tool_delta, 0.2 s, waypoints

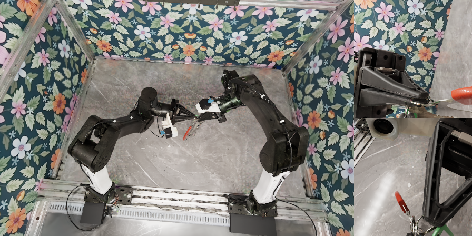R 100 687 302, -77 59 -26, -31 2 95, 1. L 61 680 311, 98 5 -20, -8 99 -15, 2. Camera 884, 0 91 41, 100 0 0

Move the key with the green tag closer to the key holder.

R502502499500501499499 L516496497499510502498
